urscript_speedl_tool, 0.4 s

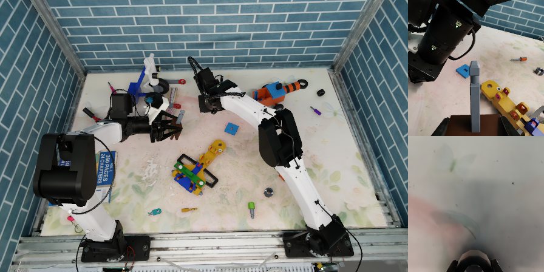R 16 811 627, -8 86 50, 99 0 14, 30. L -101 699 463, 94 28 20, 26 -18 -95, 48. Camera 833, -1 86 51, 100 1 0

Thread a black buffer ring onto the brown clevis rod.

speedl(in_tool([0.002, 0.001, -0.001, 0.00, 0.00, 0.00]), a=5) # right
rq_move(214) # right
speedl(in_tool([0.000, 0.000, 0.000, 0.00, 0.00, 0.00]), a=5) # left
rq_move(161) # left
